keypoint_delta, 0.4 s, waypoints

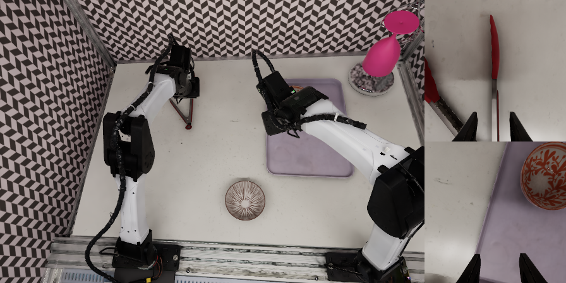R 115 715 396, 0 92 39, 97 -9 21, 39. L -174 776 578, 1 89 45, 100 1 -5, 34. Camera 842, -10 90 43, 99 12 0

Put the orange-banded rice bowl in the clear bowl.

R503520603524514469519494501 L500500500505500500496500500
